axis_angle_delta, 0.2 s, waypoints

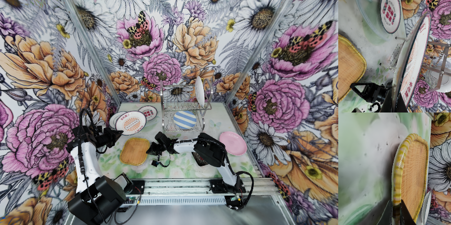R 206 203 30, -8 82 -57, 11 58 81, 11. L 257 344 232, 69 -51 -51, 44 -27 86, 6. Camera -65 57 796, 65 -1 -76, -1 -100 0

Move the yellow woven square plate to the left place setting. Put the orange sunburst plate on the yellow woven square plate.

right position: 0.0 -0.2 0.3; rotation: 0.09 -0.99 0.14 0.4; gripper: 3.1
left position: 0.0 0.0 0.0; rotation: 0.66 -0.75 -0.03 0.1; gripper: 0.0
